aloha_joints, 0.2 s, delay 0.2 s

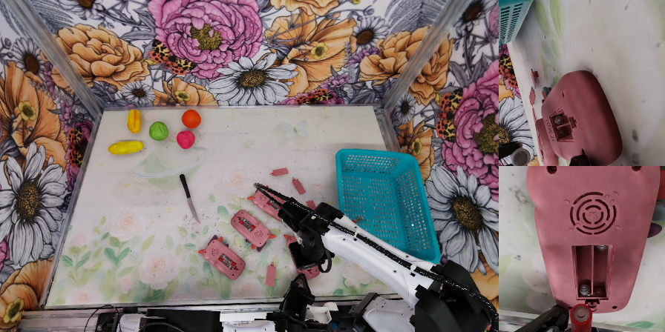R joints 40 86 54 -68 -5 25, 144 -166 66, -19 -5 -98, 25 -97 0, 9. L joints -93 123 69 -3 -54 41, 108 -153 31, 78 -37 -50, -44 25 -86, 0. Camera 31 6 843, 48 -2 -88, -3 -100 1
[-1.621, 2.145, 1.199, -0.053, -0.938, 0.716, 0.00, 0.696, 1.510, 0.942, -1.188, -0.090, 0.429, 0.10]

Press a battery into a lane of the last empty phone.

[-1.614, 2.169, 1.191, -0.059, -0.892, 0.731, 0.00, 0.685, 1.542, 0.917, -1.134, -0.085, 0.401, 0.00]
